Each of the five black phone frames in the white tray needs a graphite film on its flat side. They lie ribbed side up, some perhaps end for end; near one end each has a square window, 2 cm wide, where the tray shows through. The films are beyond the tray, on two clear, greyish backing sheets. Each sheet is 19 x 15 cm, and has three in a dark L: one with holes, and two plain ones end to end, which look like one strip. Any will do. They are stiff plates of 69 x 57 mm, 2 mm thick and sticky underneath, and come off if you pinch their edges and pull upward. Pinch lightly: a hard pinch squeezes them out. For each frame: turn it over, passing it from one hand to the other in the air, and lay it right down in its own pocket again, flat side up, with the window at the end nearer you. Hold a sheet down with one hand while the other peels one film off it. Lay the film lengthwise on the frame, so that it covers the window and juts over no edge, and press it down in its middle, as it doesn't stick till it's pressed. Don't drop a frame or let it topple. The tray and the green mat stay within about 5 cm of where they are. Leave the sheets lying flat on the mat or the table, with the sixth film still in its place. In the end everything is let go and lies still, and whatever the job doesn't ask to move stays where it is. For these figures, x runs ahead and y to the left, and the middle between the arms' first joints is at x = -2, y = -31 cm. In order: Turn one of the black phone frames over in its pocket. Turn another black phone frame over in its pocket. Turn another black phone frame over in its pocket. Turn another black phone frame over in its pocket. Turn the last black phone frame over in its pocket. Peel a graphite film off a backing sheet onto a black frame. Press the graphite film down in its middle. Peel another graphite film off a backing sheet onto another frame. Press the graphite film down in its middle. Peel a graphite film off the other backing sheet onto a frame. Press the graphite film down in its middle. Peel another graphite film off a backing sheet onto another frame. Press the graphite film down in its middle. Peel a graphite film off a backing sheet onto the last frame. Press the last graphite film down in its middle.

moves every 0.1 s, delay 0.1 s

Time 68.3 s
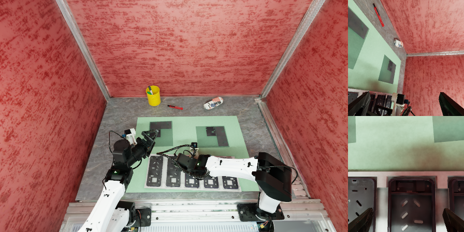C552 R516713331497587550600506495092 L476668347559524577527404509094

R501510500499500497500
R501508500499500497500
R501509499499500497500
R501508499
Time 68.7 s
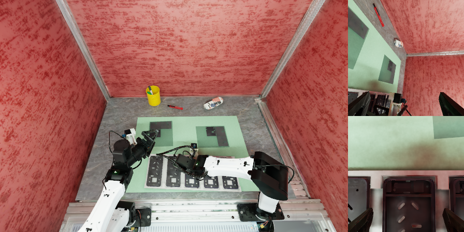C552 R517716331500588548600503495092 L476668347559524577527404509094

R501506500
R500504500
R500504500
R500504500
R501504500500500498494
R501503500500500499494
